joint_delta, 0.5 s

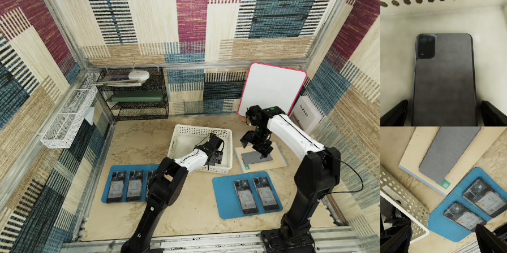R joints 8 104 96 -81 0 60, 338 -256 162, -1 -1 -100, -79 -62 1, 85. L joints -44 137 102 -23 -13 -17, 436 -76 19, 51 -22 -83, -39 -92 0, 91. Camera -72 88 879, 65 -7 -76, -14 -99 -2

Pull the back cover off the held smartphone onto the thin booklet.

R500500500500500500501 L499484519465496495469
